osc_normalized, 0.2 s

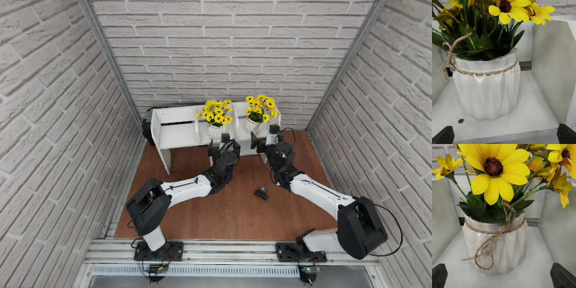R 427 -152 305, 98 17 0, 17 -98 -1, 94. L 394 30 281, 100 5 -5, 5 -100 -4, 94. Camera -129 58 885, 64 0 -76, 1 -100 0

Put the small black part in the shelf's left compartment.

[-0.089, -0.102, 0.022, 0.001, 0.000, 0.067, -1.00, -0.092, -0.106, -0.110, 0.011, 0.080, -0.095, -1.00]
